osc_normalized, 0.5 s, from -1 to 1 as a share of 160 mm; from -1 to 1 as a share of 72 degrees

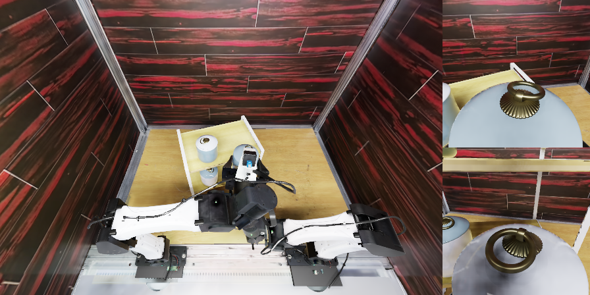R 198 -15 235, 98 17 -9, 17 -98 2, 74. L 199 -12 415, 99 -12 -10, -12 -99 -2, 76. Camera -114 59 876, 62 0 -78, 0 -100 0

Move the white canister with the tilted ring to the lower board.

[0.423, 0.081, -0.159, -0.006, 0.001, 0.003, -0.34, 0.383, 0.045, -0.102, -0.004, -0.003, 0.125, -0.34]
